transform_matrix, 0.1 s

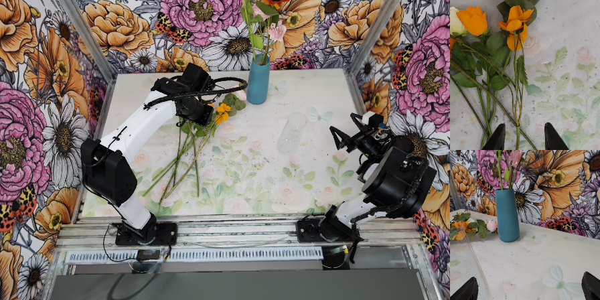R 318 -369 185, 85 53 0, 53 -85 -1, 94. L 342 102 195, 32 -24 -92, -48 -88 6, 37. Camera -160 22 888, 48 1 -88, -1 -100 -2
right matrix: 0.006 0.531 0.847 0.318 -0.010 -0.847 0.531 -0.369 1.000 -0.012 0.000 0.185; gripper: 0.094
left matrix: 0.818 -0.479 0.317 0.342 -0.422 -0.876 -0.236 0.102 0.391 0.059 -0.919 0.195; gripper: 0.037

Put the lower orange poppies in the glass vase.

right matrix: 0.006 0.531 0.847 0.318 -0.009 -0.847 0.531 -0.368 1.000 -0.011 0.000 0.186
left matrix: 0.872 -0.437 0.220 0.308 -0.415 -0.899 -0.140 0.122 0.259 0.031 -0.965 0.195
